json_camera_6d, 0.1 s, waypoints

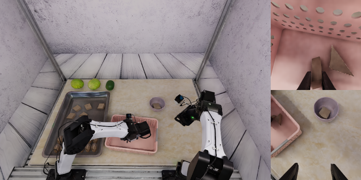R 249 145 802, -35 23 91, 78 -47 42, 55. L -46 272 912, -14 23 96, 99 -1 15, 15. Camera 887, -2 -67 -74
{"right": {"position": [0.249, 0.145, 0.802], "rotation": [-0.525, -0.851, 0.013, 0.776, -0.473, 0.417], "gripper": 0.055}, "left": {"position": [-0.046, 0.272, 0.912], "rotation": [-0.039, -0.974, 0.223, 0.989, -0.005, 0.148], "gripper": 0.015}}

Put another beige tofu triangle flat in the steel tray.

{"right": {"position": [0.249, 0.145, 0.802], "rotation": [-0.526, -0.850, 0.015, 0.776, -0.473, 0.417], "gripper": 0.055}, "left": {"position": [-0.047, 0.248, 0.885], "rotation": [-0.092, -0.984, 0.156, 0.994, -0.082, 0.071], "gripper": 0.013}}
